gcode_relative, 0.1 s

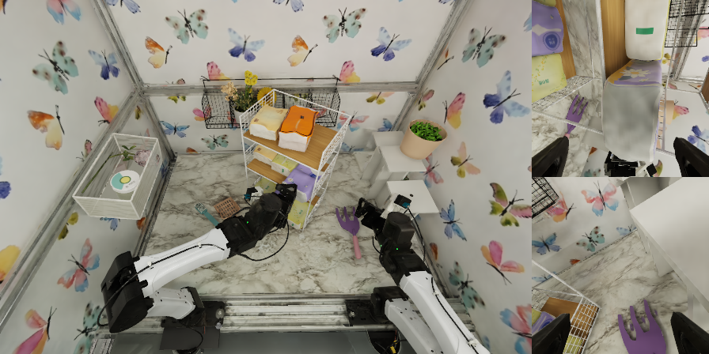R 296 -318 196, 94 -11 -32, -24 -88 -41, 89. L 282 -16 275, 75 -56 -35, 28 -21 93, 89. Camera -118 60 878, 63 0 -77, -1 -100 -1

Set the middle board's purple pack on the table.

T2 G91 G1 X6.2 Y-6.8 Z-1.3 A0.2 B-0.1 C-0.2 S89.4
